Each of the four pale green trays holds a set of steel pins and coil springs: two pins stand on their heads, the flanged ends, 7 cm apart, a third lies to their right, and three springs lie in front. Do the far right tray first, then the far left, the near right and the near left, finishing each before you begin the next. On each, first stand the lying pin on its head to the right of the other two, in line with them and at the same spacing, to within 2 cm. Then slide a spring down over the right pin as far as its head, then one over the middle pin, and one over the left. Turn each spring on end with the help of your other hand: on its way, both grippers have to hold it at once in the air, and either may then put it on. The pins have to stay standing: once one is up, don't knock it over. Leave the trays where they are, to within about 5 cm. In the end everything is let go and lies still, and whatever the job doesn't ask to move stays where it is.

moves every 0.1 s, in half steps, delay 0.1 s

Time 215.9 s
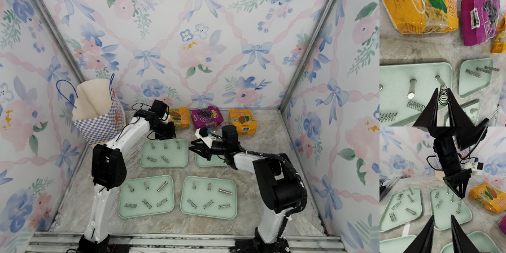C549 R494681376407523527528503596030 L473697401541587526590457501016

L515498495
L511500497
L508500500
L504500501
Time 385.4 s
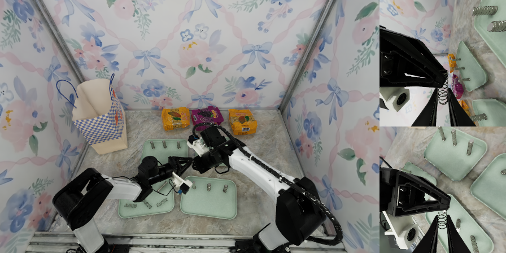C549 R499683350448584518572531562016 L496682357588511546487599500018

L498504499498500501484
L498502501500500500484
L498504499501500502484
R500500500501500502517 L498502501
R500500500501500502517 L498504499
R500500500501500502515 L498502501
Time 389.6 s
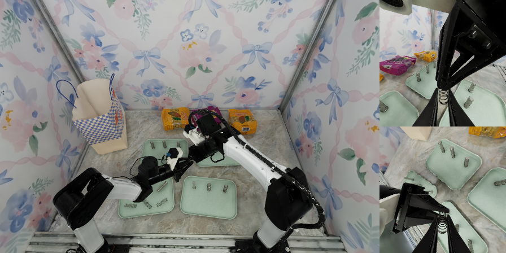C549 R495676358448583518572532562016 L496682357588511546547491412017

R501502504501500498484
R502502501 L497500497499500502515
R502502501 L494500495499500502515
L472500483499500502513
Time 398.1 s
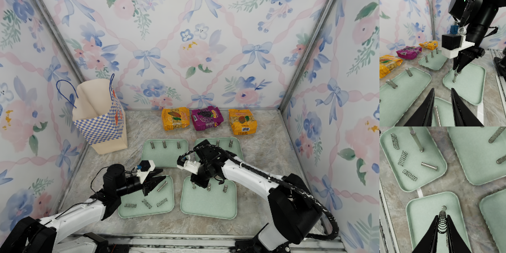C549 R496697343453587514534503594016 L467681342586525545547499412030

R503522497503494497490
R503526497
R504530499
R502534499
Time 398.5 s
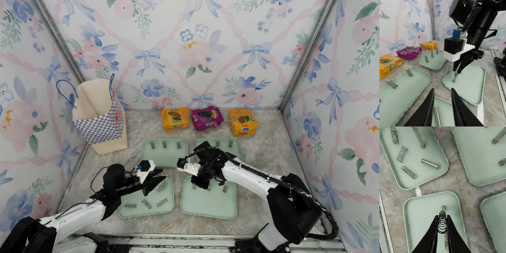C549 R496699342454587514531501595016 L467681342586525545547499412030

R501536502
R499532502
R499534502
R500536500
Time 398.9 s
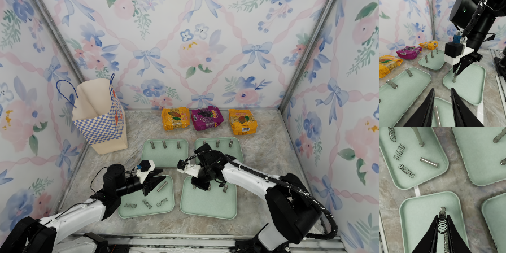C549 R496701342453587515531500595016 L467681342586525545547499412030

R501540498
R503534497
R501534498
R501534498
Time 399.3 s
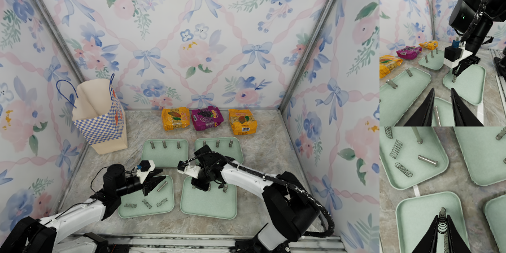C549 R496704343453587515531500595016 L467681342586525545547499412030

R503538497
R503534497495498497490
R503528497
R501522498
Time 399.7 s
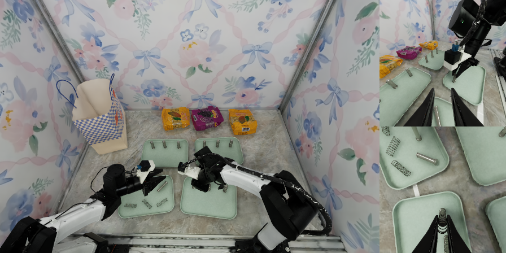C549 R496706343453587516531500595016 L467681342586525545547499412030

R503522497
R503522497495498497490
R503522497495498497490
R503518495
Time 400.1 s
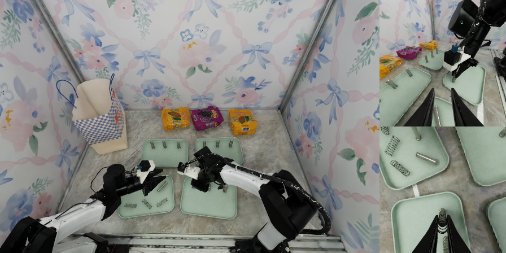C549 R496707343453587515530499595016 L467681342586525545547499412030

R503510497
hold
hold
hold
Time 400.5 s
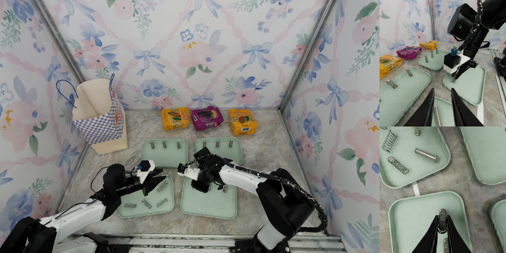C549 R496708342454588514529500596016 L467681342586525545547499412030

R501500496
R501500496
hold
R501500498498500501520
R501500498498500501520
R501500498498500499517
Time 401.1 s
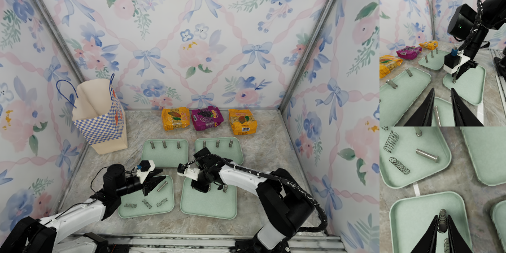C549 R496708342453587513529501596026 L467681342586525545547499412030

hold
hold
hold
R499498504
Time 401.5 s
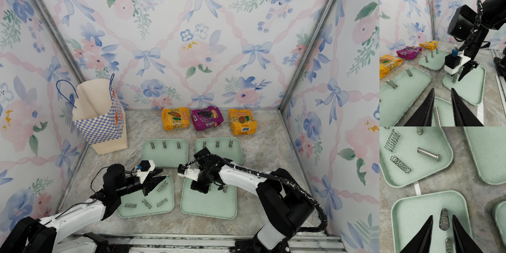C549 R496709341454588512529502596035 L467681342586525545547499412030

R499498504
R498496507
R498496507
R498496507
R498494507
R498494507
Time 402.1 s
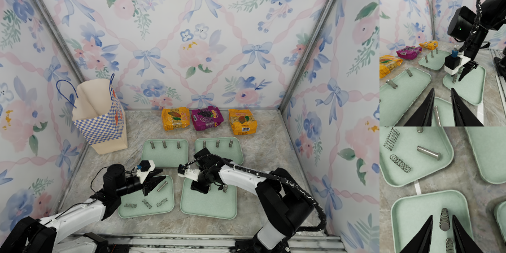C549 R496709341454588512529502596035 L467681342586525545547499412030

R499496504
hold
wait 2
R500480500 L494508500491496511500
R500458500 L489516499482490522500
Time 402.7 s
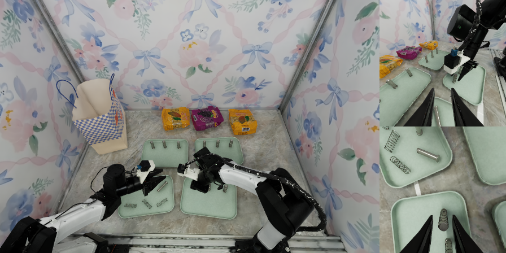C549 R496709342454588512529502596035 L467681342586525545547499412030

R499444502503502503500 L483522499474484531500
R500436500506502507500 L478536496468482539500
R499438498510504520500 L474556491461480543500
R498444499512506532500 L469566488456480547500
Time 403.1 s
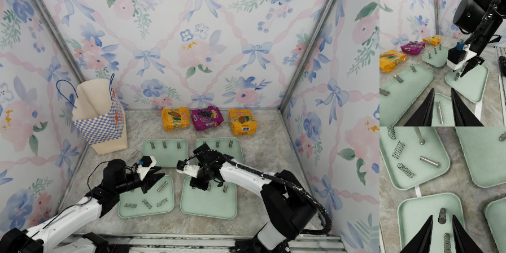C549 R496702343452587514529501596035 L466679343579537549553498415030

R492448500515508542500 L468566484456480549500
R485456498514508548500 L466562485458480548500
R474452504516506552500 L466564483459480550500
R467446510519506557500 L463568482457478551500
